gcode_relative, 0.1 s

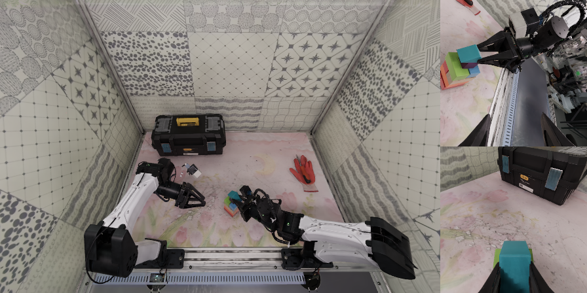R 198 -18 162, 65 65 -39, 70 -71 0, 29. L 152 127 253, -20 -92 -35, -67 -13 73, 55. Camera -117 61 903, 63 -1 -78, -1 -100 1

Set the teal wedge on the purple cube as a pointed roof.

T1 G91 G1 X0.0 Y0.0 Z0.0 A0.0 B0.0 C0.0 S22.6
T2 G91 G1 X0.0 Y0.0 Z0.0 A0.0 B0.0 C0.0 S55.9
